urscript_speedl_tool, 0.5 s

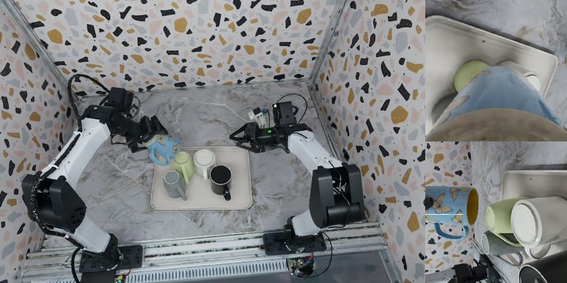R 63 755 492, -88 44 16, 45 89 2, 54. L -214 742 495, 48 84 25, 79 -54 30, 84. Camera 943, -2 84 54, 100 2 0

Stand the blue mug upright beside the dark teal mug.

speedl(in_tool([-0.054, -0.038, 0.058, 0.39, 0.08, 0.18]), a=5) # right
rq_move(109) # right
speedl(in_tool([-0.043, 0.005, 0.018, -0.96, -0.16, -0.20]), a=5) # left
rq_move(140) # left
